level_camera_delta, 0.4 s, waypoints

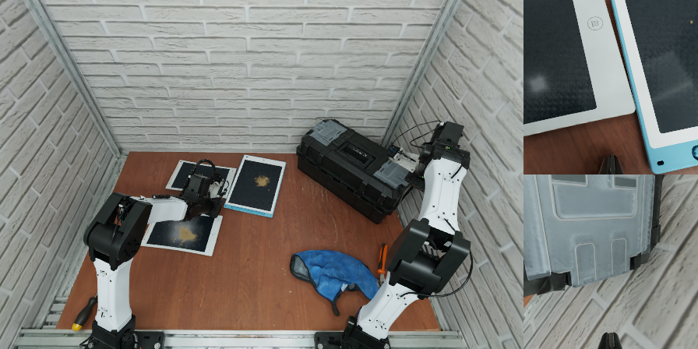R 478 642 530, 32 83 46, 60 -55 58, 0. L -165 877 587, 26 78 57, 91 0 -42, 0. Camera 891, 0 77 64, 100 -1 0

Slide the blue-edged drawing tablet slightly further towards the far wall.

R514509502501479495500 L505502502503498499500
